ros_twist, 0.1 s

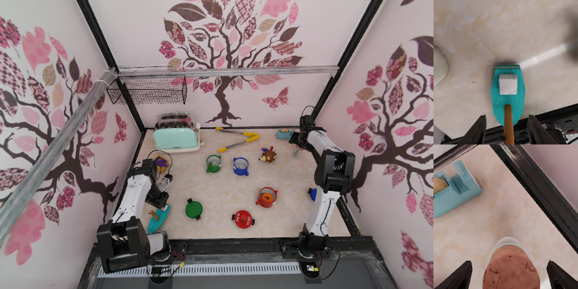R 502 -422 105, 41 -31 -86, -59 -80 0, 82. L 174 333 100, -4 1 -100, -44 -90 1, 43. Camera -139 68 879, 65 0 -76, -2 -100 -1

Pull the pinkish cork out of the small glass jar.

right_twist: {linear: {x: -0.003, y: 0.002, z: -0.005}, angular: {x: 0.00, y: 0.00, z: 0.00}}
right_gripper: {position: 0.082}
left_twist: {linear: {x: 0.000, y: 0.000, z: 0.000}, angular: {x: 0.00, y: 0.00, z: 0.00}}
left_gripper: {position: 0.044}
